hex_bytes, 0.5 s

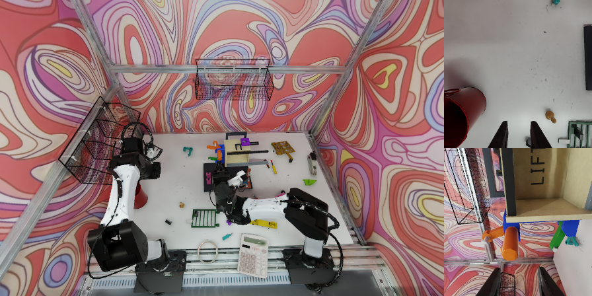R -8 666 449, -10 1 100, -5 100 -2, 36. L -292 689 426, 3 91 40, 100 -5 2, 21. Camera 890, 1 77 64, 100 -1 0

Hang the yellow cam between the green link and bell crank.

8027FF7F780580C8039A4800800800800800800C3A
